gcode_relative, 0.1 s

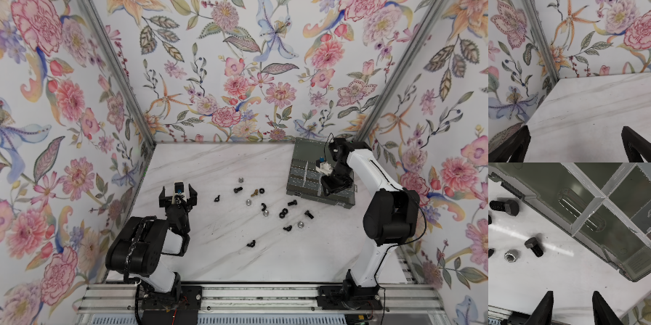R 349 -290 133, -4 0 -100, 38 -93 -1, 39. L 361 329 143, 96 29 -5, 27 -94 -23, 95. Camera -126 57 890, 64 0 -77, 0 -100 0

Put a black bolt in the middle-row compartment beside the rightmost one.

T1 G91 G1 X-9.8 Y13.7 Z-10.0 A0.2 B-0.1 C5.6 S39.9
